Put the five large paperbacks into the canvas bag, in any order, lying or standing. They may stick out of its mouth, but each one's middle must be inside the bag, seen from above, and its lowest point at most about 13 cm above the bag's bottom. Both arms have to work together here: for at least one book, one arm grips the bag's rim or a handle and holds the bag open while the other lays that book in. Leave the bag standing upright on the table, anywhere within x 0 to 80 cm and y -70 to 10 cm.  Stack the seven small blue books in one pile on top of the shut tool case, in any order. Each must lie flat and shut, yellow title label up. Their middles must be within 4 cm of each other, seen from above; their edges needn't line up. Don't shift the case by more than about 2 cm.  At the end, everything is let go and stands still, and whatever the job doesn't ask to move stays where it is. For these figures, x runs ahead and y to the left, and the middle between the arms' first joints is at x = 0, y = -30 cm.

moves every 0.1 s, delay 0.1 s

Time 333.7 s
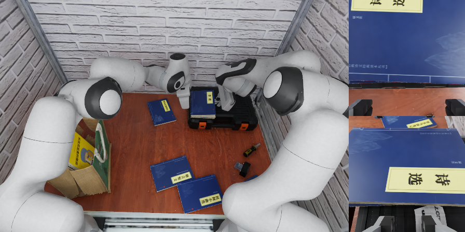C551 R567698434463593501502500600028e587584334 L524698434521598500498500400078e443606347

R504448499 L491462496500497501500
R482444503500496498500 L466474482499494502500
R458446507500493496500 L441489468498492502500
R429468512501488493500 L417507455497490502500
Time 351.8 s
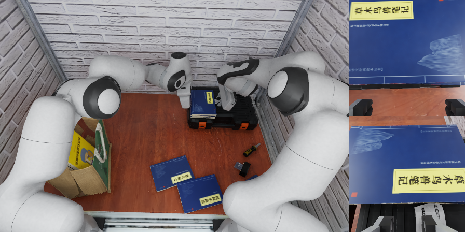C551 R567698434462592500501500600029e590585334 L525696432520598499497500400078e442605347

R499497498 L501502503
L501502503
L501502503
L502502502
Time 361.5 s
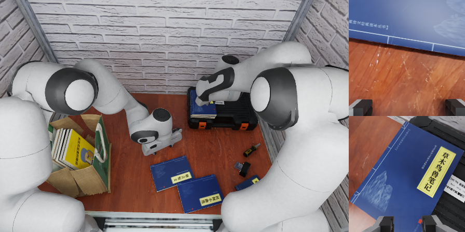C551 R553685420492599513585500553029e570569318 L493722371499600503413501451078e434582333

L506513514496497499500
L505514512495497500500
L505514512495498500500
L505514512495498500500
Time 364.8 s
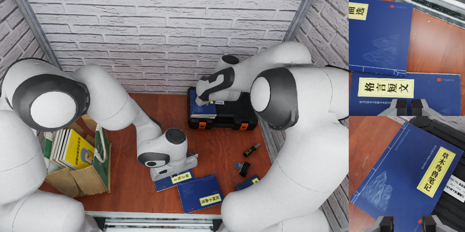C551 R553685421492599513585500553029e570569318 L508712330501600494407498464007e439572319

L487522475507502500500
L486526491504501499500
L488524498
L491521500
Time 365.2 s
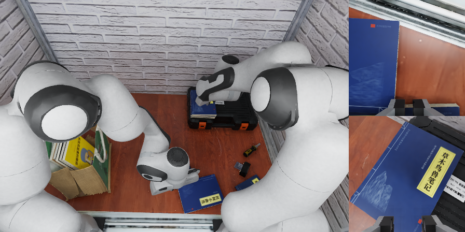C551 R553685421492599513585500553029e570569318 L507717320499600500406499467008e446573316

L494516501
L496512500
L497506499
L497502498
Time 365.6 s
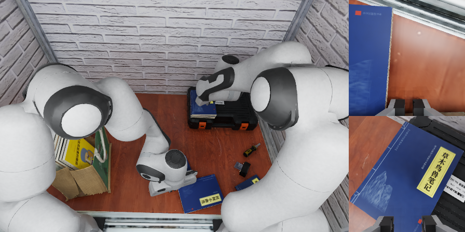C551 R553685421492599513585500553029e570569318 L506722321498600498406498467008e448576320

L497499498
L497498499502499498500
L496498499502499498500
L496498499
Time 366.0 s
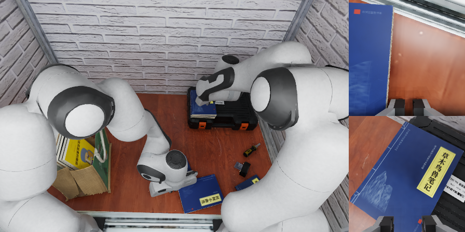C551 R553685421492599513585500553029e570569318 L507723321499600498406498467008e449577320

L496498499
L496497499
L496497498
L496497498
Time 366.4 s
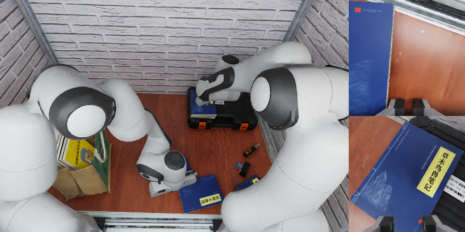C551 R553685421492599513585500553029e570569318 L507723321500600500406500466008e450577320

L496497499
L497497500
L498496501
L499496501
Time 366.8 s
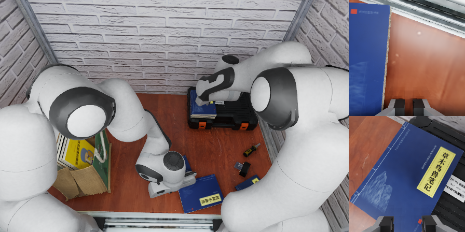C551 R553685421492599513585500553029e570569318 L506724320500600499406500466008e450577320

L499496501
L499497501
L499498501
hold
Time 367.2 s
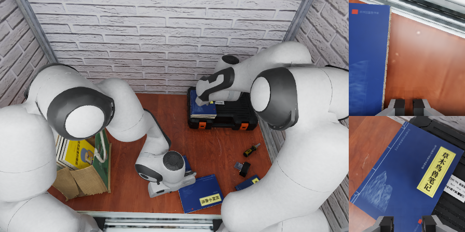C551 R553685421492599513585500553029e570569318 L506723321500600500406500466008e449577319

hold
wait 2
L500503500
L500505500
L499505503
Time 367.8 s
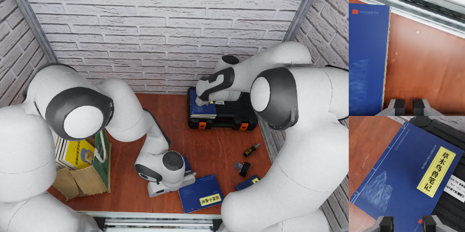C551 R553685421492599513585500553029e570569318 L505723321500600500406500466008e449576319

L499504506
L499503511
L500503515
L500503520499500499500
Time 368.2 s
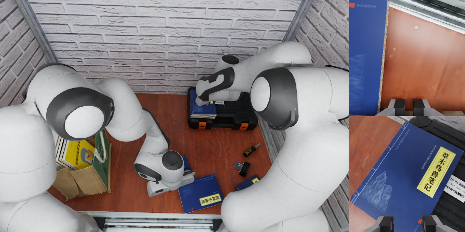C551 R553685421492599513585500553029e570569318 L504723322500600501406500466008e449576319

L501502525
L502502528499499500500
L502503529
L502504529
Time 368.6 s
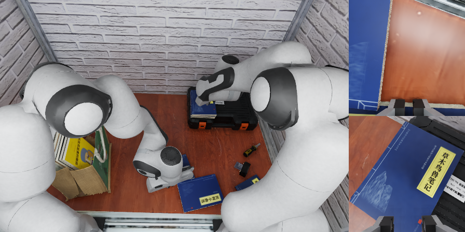C551 R553685421492599513585500553029e570569318 L504722327501600502406501465008e447576320

L503505526
L503506525498499501500
L504507523497499501500
L504507523497498501500
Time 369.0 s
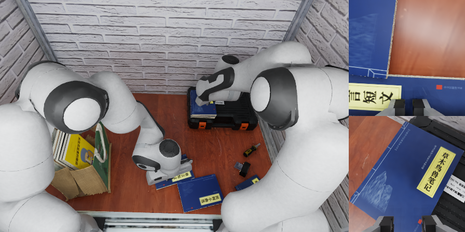C551 R553685421492599513585500553029e570569318 L503722335501600503407502464008e445576322

L504508523496499501500
L504509523496499501500
L505510522496499501500
L505511522496498501500
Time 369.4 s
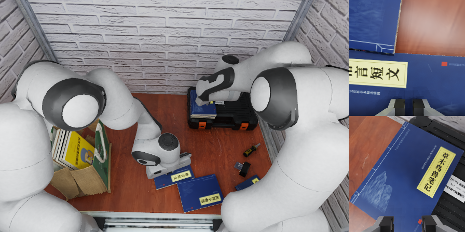C551 R553685421492599513585500553029e570569318 L502721341501600504407503462008e443576323

L506512521495498501500
L506512521495499501500
L506512521495499501500
L507512516495499501500
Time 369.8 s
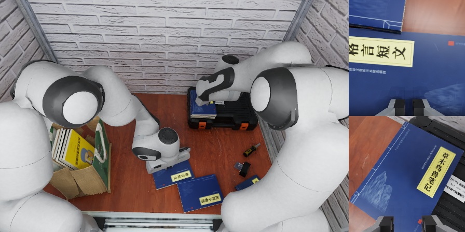C551 R553685421492599513585500553029e570569318 L501720347501600505408503461008e442577325

L507512513495499501500
L507512511494499501500
L507512511494500500500
L507511511495500500500
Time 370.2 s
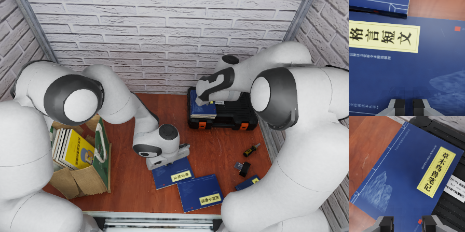C551 R553685421492599513585500553029e570569318 L501720352500600505409502460008e440578326

L506511511495500500500
L506511511495499500500
L506511510495499501500
L506512508495500501500
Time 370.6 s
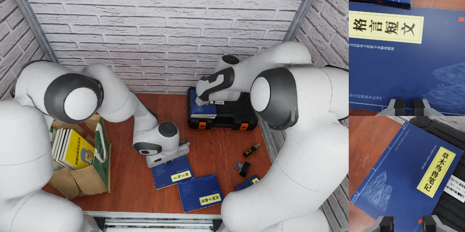C551 R553685421492599513585500553029e570569318 L501720354500600505409502459008e440578327

L507512505494500500500
L507512502494500500500
L507512501494500500500
L507511501495500500500
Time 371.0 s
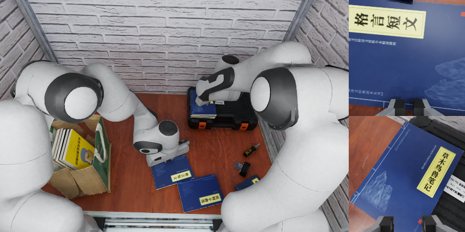C551 R553685421492599513585500553029e570569318 L500721356500600505409502459008e439579328

L507511502495500500500
L506510502496500500500
L504509501496500500500
L502506500
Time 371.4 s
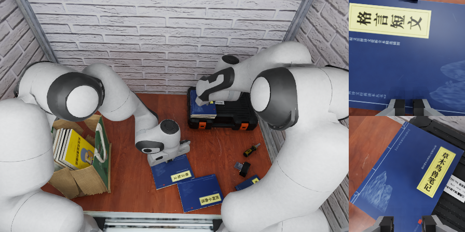C551 R553685421492599513585500553029e570569318 L502722356500600502409501459008e439580330

L501503499
L500500500
hold
hold
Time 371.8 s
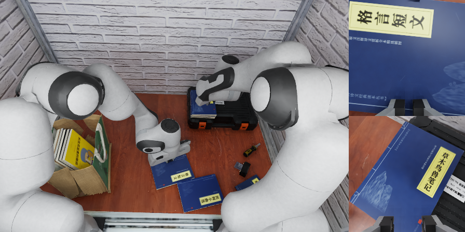C551 R553685421492599513585500553029e570569318 L502723356500600500409500459008e439581331

hold
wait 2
L500493500
L500486500
L500467496
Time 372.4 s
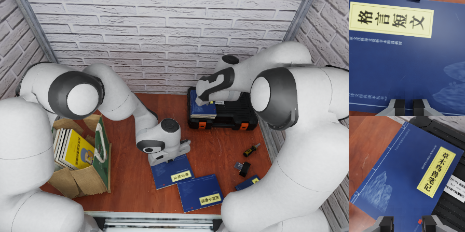C551 R553685421492599513585500553029e570569318 L502723356500600499409500459008e438581331

L498449493
L496451465503503501500
L492461437505506502500
L488476413506508504500
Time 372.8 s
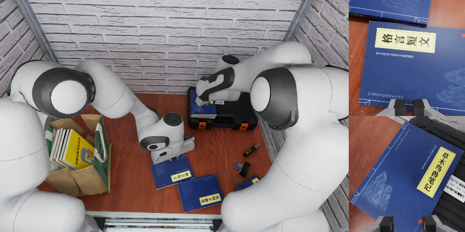C551 R553685421492599513585500553029e570569318 L507714353503600496408501460008e435578328

L487486402505507504500
L488501422506505502500
L487514445506503501500
L487521474506502500500
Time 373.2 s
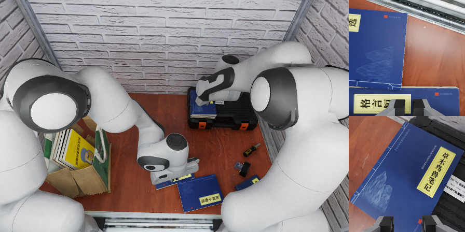C551 R553685421492599513585500553029e570569318 L508712329500600495406499467008e439572319

L488524491505500499500
L491520499503499499500
L494517500
L498512500
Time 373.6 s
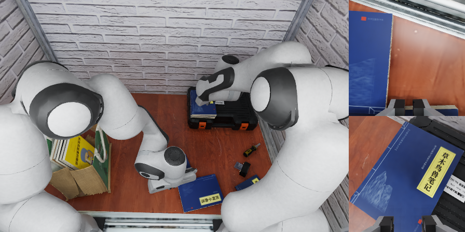C551 R553685421492599513585500553029e570569318 L505719323498600500405498469008e445574318

L500509499
L500505499
L500502498
L499500498502500497500
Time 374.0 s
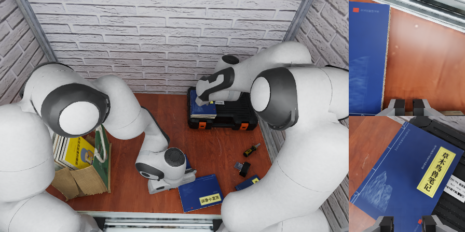C551 R553685421492599513585500553029e570569318 L505722323498600499405498468008e447576320

L499499498502500497500
L499499498
L498499498
L498499498
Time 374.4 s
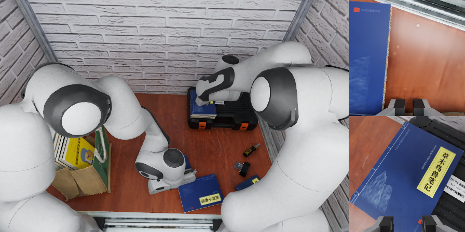C551 R553685421492599513585500553029e570569318 L505722323500600500405500468008e448576320

L497498498
L497498499
L497498499
L497498500
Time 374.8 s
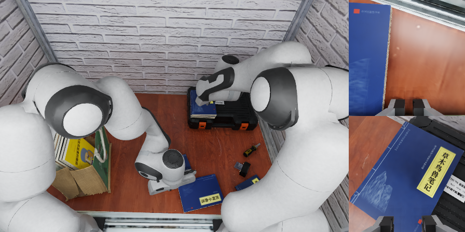C551 R553685421492599513585500553029e570569318 L505722322501600501405501468008e448576320

L498498500
L498497500
L499497501
L499497501
L499497501
L499497501
L499497501
L499498501
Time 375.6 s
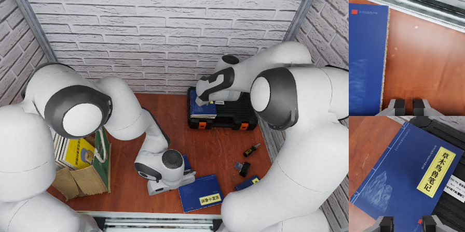C551 R553685421492599513585500553029e570569318 L505722322500600501405501468008e448576320

hold
hold
hold
L500502500e500502502
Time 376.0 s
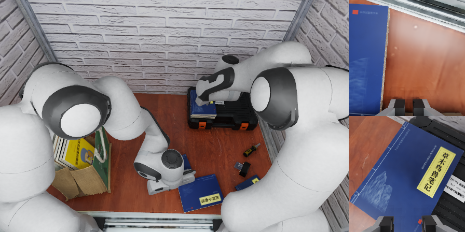C551 R553685421492599513585500553029e570569318 L505722322501600501405501468008e448575319

L500504500e502503503
L500505500499500500500e503504503
L501505500e503504503
L501505500
L502505499
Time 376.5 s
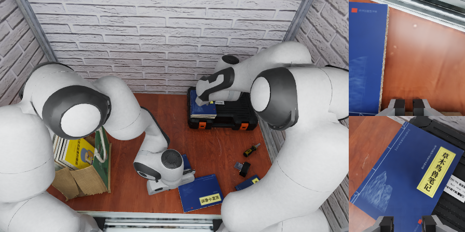C551 R553685421492599513585500553029e570569318 L504722323500600501405501468008e448575319

L502504499
L502504499
L502504499
L502504498
L502504498
L502504499
L502504499
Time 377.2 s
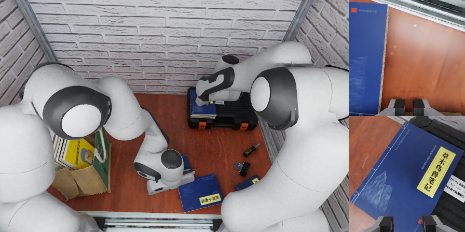C551 R553685421492599513585500553029e570569318 L504722323501600501405501468008e448576319

L502503500
L502503501
L502502502
L503501502
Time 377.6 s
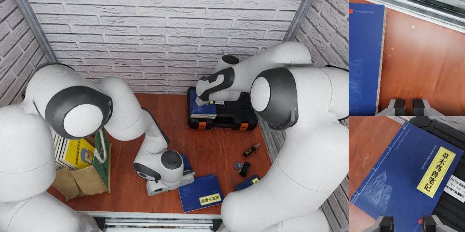C551 R553685421492599513585500553029e570569318 L504723322500600500405500469008e448576320

L502500502
L502500501
hold
hold
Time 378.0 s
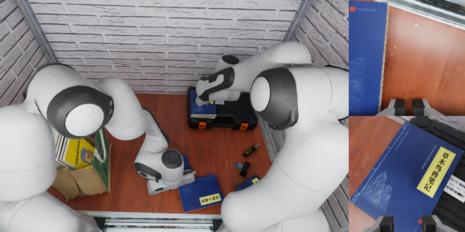C551 R553685421492599513585500553029e570569318 L505723323501600500405501469008e449577320

L500501499
L500503499
L500503499
L500503500
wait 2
